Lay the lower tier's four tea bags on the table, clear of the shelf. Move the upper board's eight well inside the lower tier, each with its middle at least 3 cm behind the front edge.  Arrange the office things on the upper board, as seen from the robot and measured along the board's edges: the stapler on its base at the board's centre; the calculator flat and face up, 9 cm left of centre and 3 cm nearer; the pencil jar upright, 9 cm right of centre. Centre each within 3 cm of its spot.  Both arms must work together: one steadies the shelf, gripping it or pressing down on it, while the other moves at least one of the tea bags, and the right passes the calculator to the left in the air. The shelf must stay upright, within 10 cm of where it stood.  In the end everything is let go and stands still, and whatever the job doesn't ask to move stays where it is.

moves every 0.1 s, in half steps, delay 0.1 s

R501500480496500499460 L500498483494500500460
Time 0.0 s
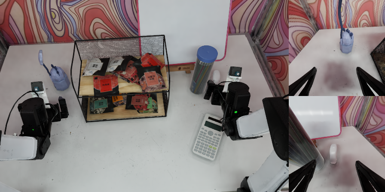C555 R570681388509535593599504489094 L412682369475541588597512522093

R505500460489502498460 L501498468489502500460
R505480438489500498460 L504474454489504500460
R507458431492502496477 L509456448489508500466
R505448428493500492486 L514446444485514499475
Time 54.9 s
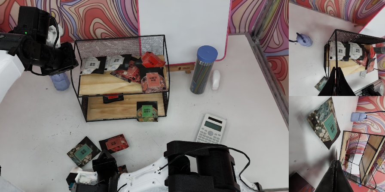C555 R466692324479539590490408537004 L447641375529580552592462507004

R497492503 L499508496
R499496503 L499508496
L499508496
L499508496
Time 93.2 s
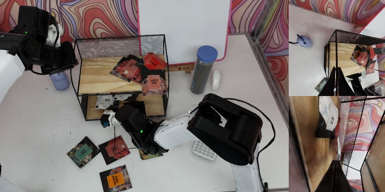C555 R487686370483537591490407536004 L447641376529580553593463506003

R499496503494498502497 L501506491
R501496502494498502497 L501506491
R499494503494496502497 L501506491
R499494503494496502497 L501506491
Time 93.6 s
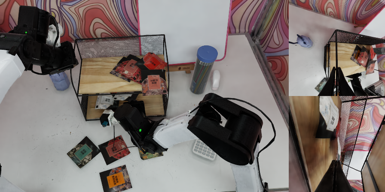C555 R487686370483538591491408537004 L447641376529580553593463506003

R501494502 L501506491
R501496502 L501506491
L501506491
L501506491
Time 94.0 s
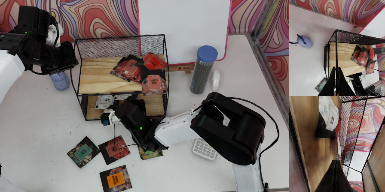C555 R487686371482540590491408539004 L447641376529580553593463506003

L501506491
L501506491
R511488479499504498529 L501506491
R523476458499508498529 L501506491
R531460429506510500520 L501506491
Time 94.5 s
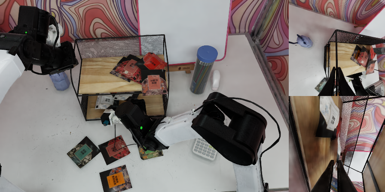C555 R489686369483543589490410541031 L447641376529580553593463506003

R534444407514512503500 L501506491
R537416403529514504500 L501506491
R542392412543518506500 L501506491
R551380437548522508500 L501506491
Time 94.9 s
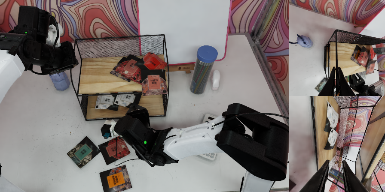C555 R491675353482535592490406534031 L447641376529580553593463506003

R556376454551526511500 L501506491
R557394475546528511500 L501506491
R558410485544526509500 L501506491
R547438500537518508500 L501506491
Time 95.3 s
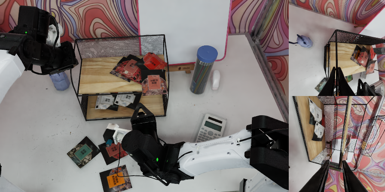C555 R497661347487515598494401514031 L447641376529580553593463506003

R538456510531510508500 L501506491
R530468523523510511500 L501506491
R527482533517512511500 L501506491
R520492525509510507500 L501506491
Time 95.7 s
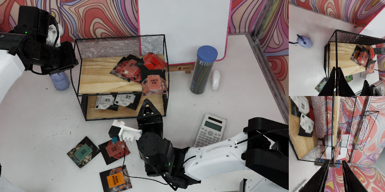C555 R501656350491503600496400503031 L447641376529580553593463506003

R512498510507506506500 L501506491
R506498500504502505500 L501506491
R504502499 L501506491
R506504498 L501506491
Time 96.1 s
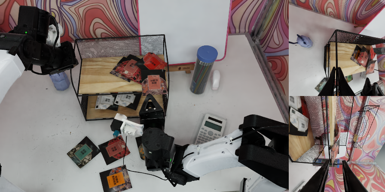C555 R502655352492502600498400501031 L447641376529580553593463506003

R506504498 L501506491
R504504499 L501506491
R502504499 L501506491
L501506491
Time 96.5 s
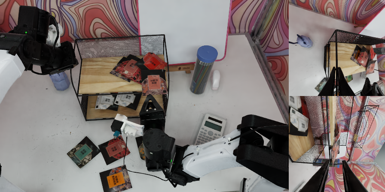C555 R502656351492501600499400501031 L447641376529580553593463506003

L501506491
L501506491
L501506491
L501506491
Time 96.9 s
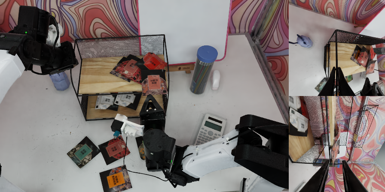C555 R503656351492500600499400500031 L447641376529580553593463506003

L501506491
L501506491
L501506491
R495502508499498498519 L501506491
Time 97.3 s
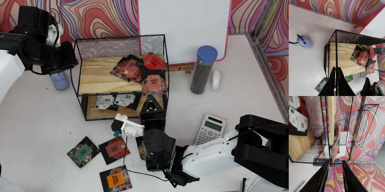C555 R503656351493500600499400500031 L447641376529580553593463506003

R490502519499496498519 L501506491
R489502523499496498510 L501506491
R489498528 L501506491
R484492525 L501506491
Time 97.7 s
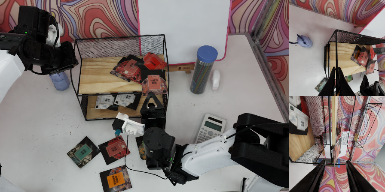C555 R504658354494501600497400501049 L447641376529580553593463506003

R482490526 L501506491
R482490526501496502500 L501506491
R486492526500498500500 L501506491
R489484521 L501506491
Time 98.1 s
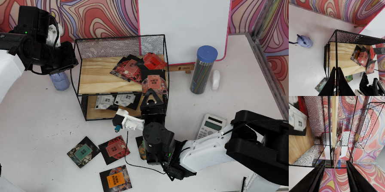C555 R503658357494501600498400501049 L447641376529580553593463506003

R494478517503500503500 L501506491
R491480512 L501506491
R490480508 L501506491
R489482506 L501506491
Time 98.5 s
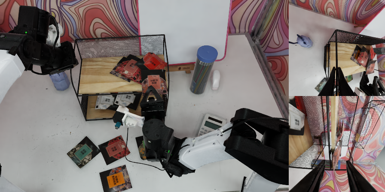C555 R504657359495501600496400501049 L447641376529580553593463506003

R489482506 L501506491
R489482506502498506500 L501506491
R489482506502498506500 L501506491
R491486505 L501506491
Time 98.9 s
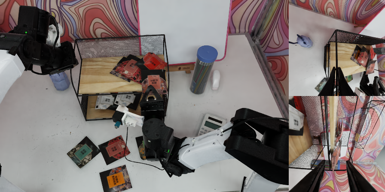C555 R503656359495500600498400500049 L447641376529580553593463506003

R494492502 L501506491
L501506491
L501506491
L501506491
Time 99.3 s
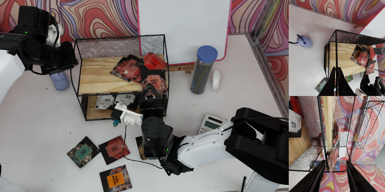C555 R502655360495500600499400500049 L447641376529580553593463506003

L501506491
L501506491
R500500500500500500460 L501506491
R500500500500500500460 L501506491
R500498500500500500469 L501506491
R500498500500500500490 L501506491
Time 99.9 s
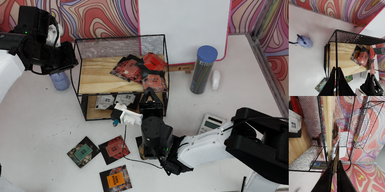C555 R502655360495500600498400500004 L447641376529580553593463506003

L501506491
L501506491
L501506491
L501506491
L501506491
L501506491
R506502498499502498499 L501506491
R509504497499504496499 L501506491
R506498483499504496499 L501506491
R502490470498504494499 L501506491
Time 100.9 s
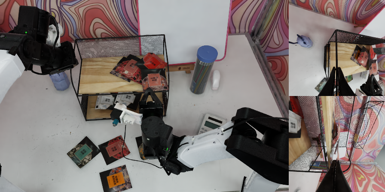C555 R502655360495500600498400500001 L447641376529580553593463506003

R500482460498506494499 L501506491
R497474452499504496499 L501506491
R502456452 L501506491
R507440455499504503499 L501506491
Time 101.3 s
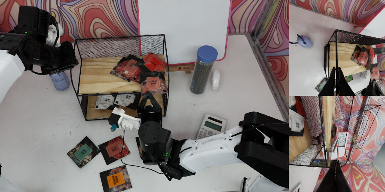C555 R501652354494501600495400501001 L447641376529580553593463506003

R505448445495494504499 L501506491
R503468433490484502499 L501506491
R508498418484476497499 L501506491
R515522407481474494499 L501506491
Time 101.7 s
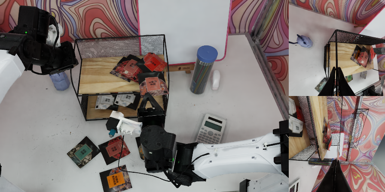C555 R501641343486503599500400503001 L447641376529580553593463506003

R514558422480482492499 L501506491
R508588442482494492499 L501506491
R501624474482510492499 L501506491
R498644494485520493499 L501506491
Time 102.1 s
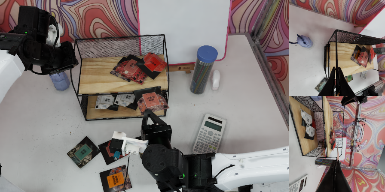C555 R500648332477512596500401513001 L447641376529580553593463506003

R489656506483522495499 L501506491
R482650509482522502499 L501506491
R474616522488516507499 L501506491
R470588534490512508499 L501506491
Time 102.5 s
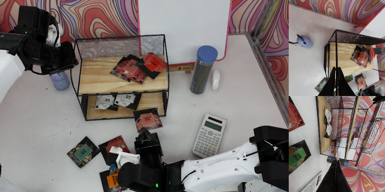C555 R496673333486523596493403523001 L447641376529580553593463506003

R477552564496506508499 L501506491
R475524584503502509499 L501506491
R474502603508498510499 L501506491
R475496611509494507499 L501506491
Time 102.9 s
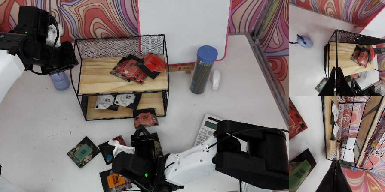C555 R495681345491525596496403525001 L447641376529580553593463506003

R479504612506492500499 L501506491
R479512610504492494499 L501506491
R479518593493492498498 L501506491
R484526574484494502498 L501506491
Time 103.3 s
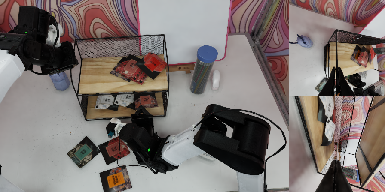C555 R495683364493525596496403525003 L447641376529580553593463506003

R489530546468496501498 L501506491
R493542528456498497498 L501506491
R497540514461498493498 L501506491
R502528506469500492498 L501506491
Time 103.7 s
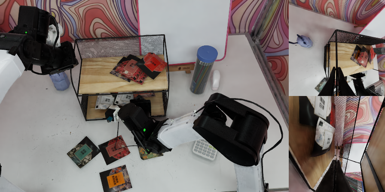C555 R493684372492539592497408539003 L447641376529580553593463506003

R506520498481500494498 L501506491
R504512494490500497498 L501506491
R503504497 L501506491
R503502497 L501506491
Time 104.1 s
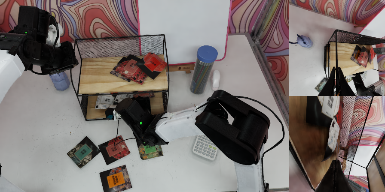C555 R494687372493545589495411545003 L447641376529580553593463506003

R503502497 L501506491
R503502497 L501506491
L501506491
L501506491
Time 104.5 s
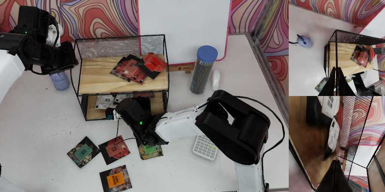C555 R494687372493546589495411545003 L447641376529580553593463506003

L501506491
L501506491
L501506491
R513494472499504496530 L501506491
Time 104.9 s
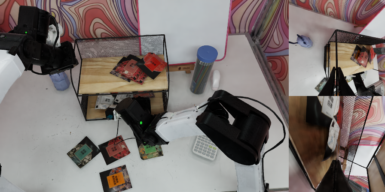C555 R494687372493546589495411546002 L447641376529580553593463506003

R526484444499508496530 L501506491
R533466409502508495521 L501506491
R527450388509504497500 L501506491
R528424407514498493500 L501506491
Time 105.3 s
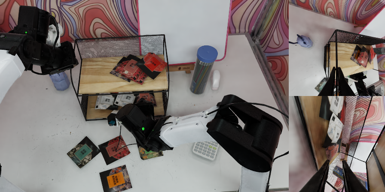C555 R496683360492547588494412547031 L447641376529580553593463506003

R535408434519494487500 L501506491
R540378468522494490500 L501506491
R540358487525494493500 L501506491
R526360497525490499500 L501506491
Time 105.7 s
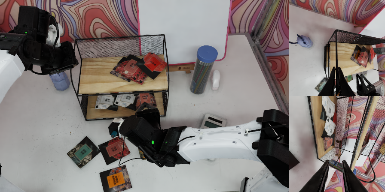C555 R500664351487539591493408539031 L447641376529580553593463506003

R513370500523488504500 L501506491
R512418526519488499500 L501506491
R510454552514490497500 L501506491
R511490577511494496500 L501506491
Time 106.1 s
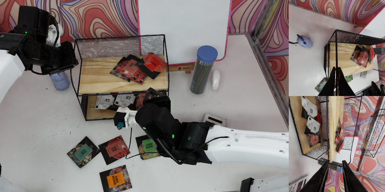C555 R504648354481530593495405530031 L447641376529580553593463506003

R510512586508494497500 L501506491
R502528570506496498500 L501506491
R497536555504500499500 L501506491
R488522530 L501506491
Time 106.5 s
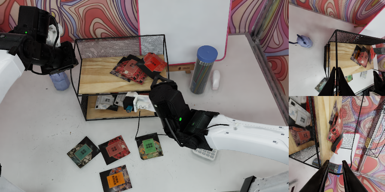C555 R509652366484530594494405530031 L447641376529580553593463506003

R485508516 L501506491
R486496507 L501506491
R489496506 L501506491
R491500505 L501506491
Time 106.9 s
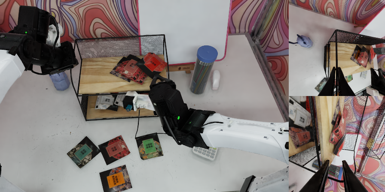C555 R508653366483530594495405529031 L447641376529580553593463506003

R491500505 L501506491
R491502505 L501506491
R495504504 L501506491
L501506491
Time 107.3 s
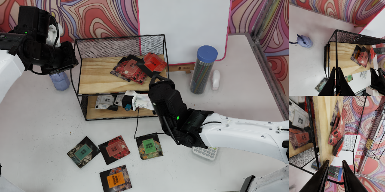C555 R507653367483528594494404528031 L447641376529580553593463506003

L501506491
L501506491
L501506491
L501506491
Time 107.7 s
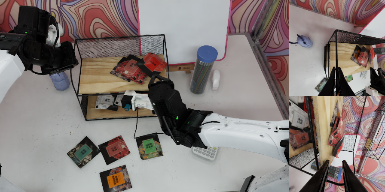C555 R507653367483528594495404527031 L447641376529580553593463506003

R491500505500498500510 L501506491
R483498511500494500510 L501506491
R481496518500494500506 L501506491
R483494523 L501506491
R485496529 L501506491
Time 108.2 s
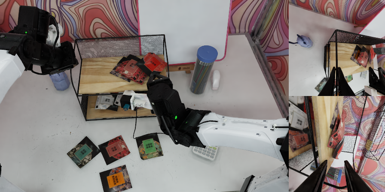C555 R505653369481527594494404527041 L447641376529580553593463506003

R488498530 L501506491
R489500529 L501506491
R491500527 L501506491
R491500527 L501506491
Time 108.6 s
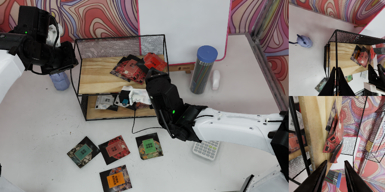C555 R504653373481527594495404526041 L447641376529580553593463506003

R489500528 L501506491
R493502528497500497500 L501506491
R499504526 L501506491
R500504517 L501506491
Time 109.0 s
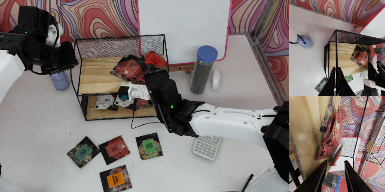C555 R504653377481527595495404526041 L447641376529580553593463506003

R499504509 L501506491
R498504505 L501506491
R498504505 L501506491
R498504505 L501506491
R498504505 L501506491
R497504503 L501506491
